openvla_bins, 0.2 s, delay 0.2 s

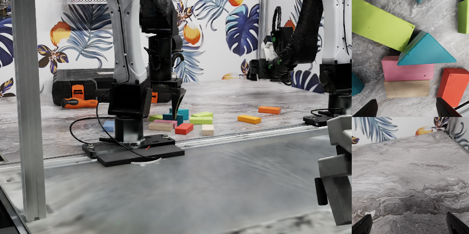R 284 -133 1852, -30 21 93, 95 3 30, 91. L -39 -9 1423, 0 97 23, 97 6 -24, 72. Camera 360, 0 -97 -23

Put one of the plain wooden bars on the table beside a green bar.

128 128 128 128 128 128 255 128 128 128 128 128 128 204
